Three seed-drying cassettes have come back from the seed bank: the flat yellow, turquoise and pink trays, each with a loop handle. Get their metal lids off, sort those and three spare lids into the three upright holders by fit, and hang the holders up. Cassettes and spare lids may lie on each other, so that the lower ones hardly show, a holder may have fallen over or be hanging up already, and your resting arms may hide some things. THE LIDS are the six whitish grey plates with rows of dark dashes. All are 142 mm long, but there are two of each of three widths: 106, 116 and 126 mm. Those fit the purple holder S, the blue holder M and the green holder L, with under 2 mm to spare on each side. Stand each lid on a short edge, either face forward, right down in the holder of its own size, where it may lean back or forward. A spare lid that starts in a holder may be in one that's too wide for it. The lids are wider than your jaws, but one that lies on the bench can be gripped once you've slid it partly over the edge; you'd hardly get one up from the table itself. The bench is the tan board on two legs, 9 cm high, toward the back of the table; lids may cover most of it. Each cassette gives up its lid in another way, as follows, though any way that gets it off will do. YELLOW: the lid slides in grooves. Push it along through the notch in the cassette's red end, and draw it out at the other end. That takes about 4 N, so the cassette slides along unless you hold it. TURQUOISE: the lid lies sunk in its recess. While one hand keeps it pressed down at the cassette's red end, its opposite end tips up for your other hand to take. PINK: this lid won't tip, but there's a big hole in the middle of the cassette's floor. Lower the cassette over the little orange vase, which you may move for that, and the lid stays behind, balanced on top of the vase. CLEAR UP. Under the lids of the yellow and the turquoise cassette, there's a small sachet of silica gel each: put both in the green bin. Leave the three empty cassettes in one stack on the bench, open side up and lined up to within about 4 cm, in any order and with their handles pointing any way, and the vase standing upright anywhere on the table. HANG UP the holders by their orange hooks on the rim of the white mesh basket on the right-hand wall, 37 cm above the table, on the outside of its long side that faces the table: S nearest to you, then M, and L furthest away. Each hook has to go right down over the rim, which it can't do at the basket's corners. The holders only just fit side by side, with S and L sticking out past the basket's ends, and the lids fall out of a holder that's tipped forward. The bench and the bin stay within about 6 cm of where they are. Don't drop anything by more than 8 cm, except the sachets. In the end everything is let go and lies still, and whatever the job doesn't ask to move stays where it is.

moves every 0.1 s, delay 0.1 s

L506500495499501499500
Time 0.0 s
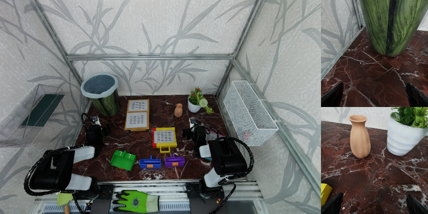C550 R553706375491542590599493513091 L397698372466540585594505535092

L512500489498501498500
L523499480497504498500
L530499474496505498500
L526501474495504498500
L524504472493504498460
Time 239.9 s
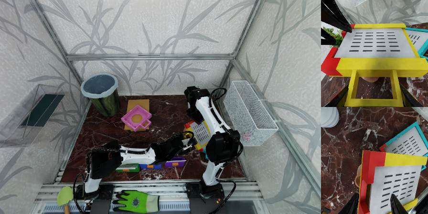C550 R556674365524596512556497417045 L542687342567537564546547425064

R501504500505500503500 L499503500
R502503499506500503500 L500503499
R502503500506500503500 L500503499
R504503497505499503500
R505502497505499503500
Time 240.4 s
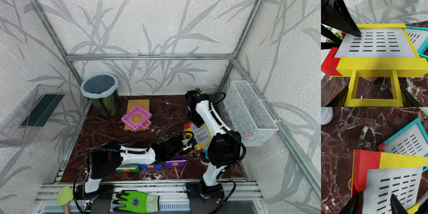C550 R557680363524596513556497417045 L542688342567538564546547425064

R507503492504499503500
R508503488504499503500 L501498500
R510505482502499503500 L501498501
R512508477 L501497501
R513511473 L500496505
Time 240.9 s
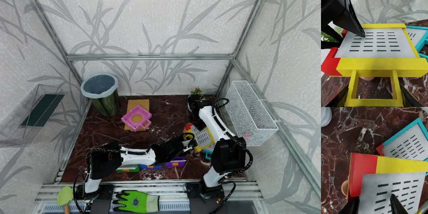C550 R560683360523596518556502417045 L542689340568539562543547423064

R513513470498498502500 L499495507502498498490
R513514467496498501500 L498494509502497498490
R512513469497498501500 L498494509501497498490
R513511473 L498496508501497499490
R513510474 L498497506501497499490
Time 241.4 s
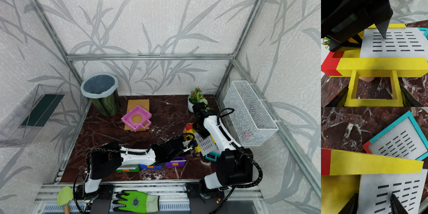C550 R565688350522596518556503417045 L543688340568538562543548423064

R510507480 L498498505
R509506482 L498499504
R508506483 L499500503
R509508480497499501500 L499500503
R511508478495499500500 L499499503
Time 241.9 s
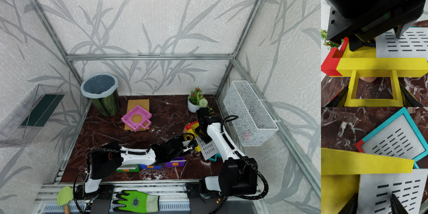C550 R567691346521595521556506418045 L543688340568538563543549424064

R510506480494499499500 L498498504499497498490
R511506479494499498500 L497497506499497498490
R512506478494500498500 L497496506499497498490
R513507476493500498500 L498495506499497498490
R514508473492501497500 L498495506499497497490
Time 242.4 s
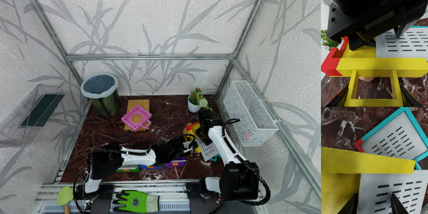C550 R568692345518595524556510418046 L543689339568539562541549423064

R515508473491501497500 L497495507499497497490
R514507475491501496500 L497494508499496497490
R514506476491500496500 L497493509500496497490
R513505477491500496500 L496493509500496497490
R513505477491500496500 L497493509500496497490
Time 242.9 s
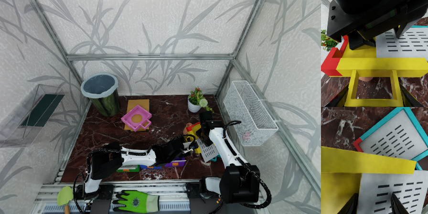C550 R568693344517595525556511418046 L543690339569540561540549423064

R513505477491500495500 L497492509500496497490
R513505477491500495500 L497492509500496497490
R514505477491500495500 L496493509500496497490
R514505477491500495500 L496493509500496497490
R513505477491500495500 L497493509500496497490
R514505477491500495500 L496493509500496497490
R514505477490500495500 L496492509500496497490
R513505477490500495500 L497492509500496497490
R513505477490500495500 L496493509500496497490
R500500500500500500500 L496492509500496497490
L497492509500496497490
L497493509500496497490
L497493508500496497490
R501501497 L498493506500496497490
R502501496 L498493505500497497490
R502501495 L498493505500497497490
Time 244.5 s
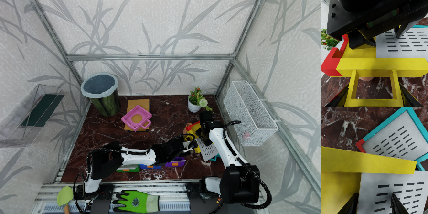C550 R568692345517595527556513419047 L543690340568540561541548423064

R502501494 L499493504500497498490
R503502494497501499500 L499493504501498498490
R503502493497501499500 L499493504501498498490
R503502493497501499500 L499493504501498498490
R503502493497501499500 L499493503
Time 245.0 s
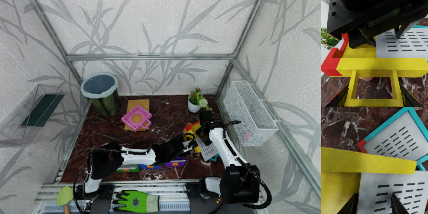C550 R567692346516595528557514419047 L543690340568540562542548423064

R503502493497501499500 L499493503
R504503490496501499500 L500493503
R505505488496500499500 L500493503
R508508481494501499500 L500493503
R511512475493501499500 L500493503
R513515469491501499500 L500493503
R516518463489502498500 L500492503501498498490
R519520459487502497500 L500491505502498497490
R520521458486502496500 L499489508502497496490
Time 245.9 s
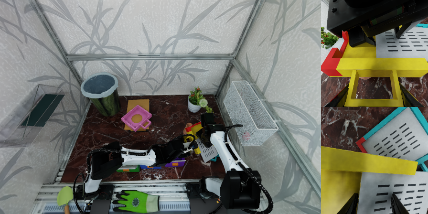C550 R568694343513594530556518419047 L543691338568542560540548422064

R520518462486501494500 L498487512502496495490
R520518462485501493500 L497485515502495494490
R521517462485501493500 L496483517502494494490
R521518460484501493500 L496482518503494494490
R522517460484502492500 L495481519503493493490
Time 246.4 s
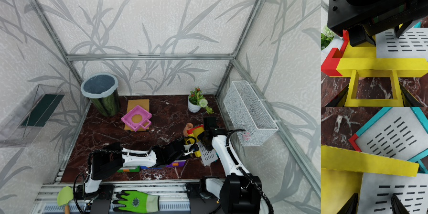C550 R569697340510595530555520419048 L544693336569544557536548420064

R521517462484502491500 L495480520503492493490
R522517460483503491500 L494479521504491493490
R515512467486502494500 L498485509504497497490
R511509471488502496500 L504491493504502501490
R511510470488503496500 L503491494504502501490
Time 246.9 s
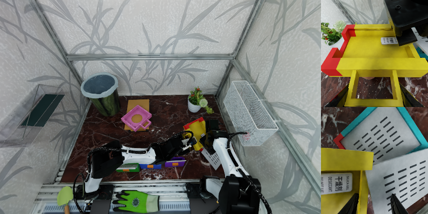C550 R573699336514596525555514417046 L541690343566540563546544423064

R511510471488503496500 L503492495504502501490
R510510472488503496500 L502492496504502501490
R510509474488503496500 L502492498503502500490
R510509475489504496500 L501492499
R509508475489504496500 L501493499
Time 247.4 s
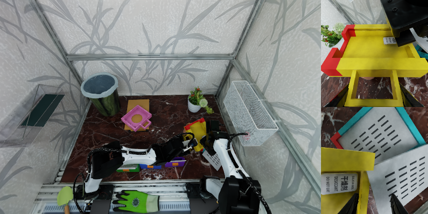C550 R573700334514596524555513418046 L542690341567540563544547424064

R509508477490503496500 L501493500
R509507478490503496500 L500493501
R509507478490503496500 L500493501
R509507478490503496500 L500493501
R509507478490503496500 L500493501
R509507478490503496500 L500494501
R509507478490503496500 L500494501
R509507478490503496500 L500494501
R509507478490503496500 L500494501
R509508478490503496500 L500494501
R509508478490503496500 L500494501
R509507478490503496500 L500494501
R509508478490503496500 L500494501
R500500500500500500500 L500494501
L500494501
L500494501
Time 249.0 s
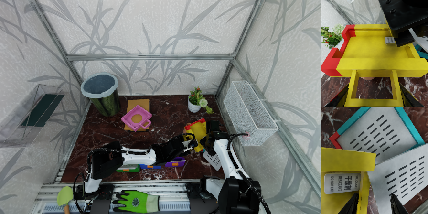C550 R573700334514596525555513418046 L542690341567539563543549424064

R501501497 L501496500
R501502495 L501497499
R501502494497500500500 L502498498
R501502494497500500500 L502498498
R501503494497501500500 L502498498
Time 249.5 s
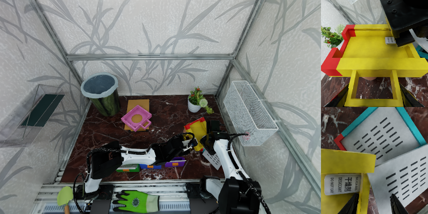C550 R573699335514595527555515418046 L542689342566539564544549425064

R501503494497501500500 L502499498
R500501495497501500500 L502499498
R500500497497502500500 L502499498
R498497500497502500500 L502499498
R497493504 L502499498
R496489506498500500500 L502500498
R495485506499498500500 L502502498
R498479503 L503504497
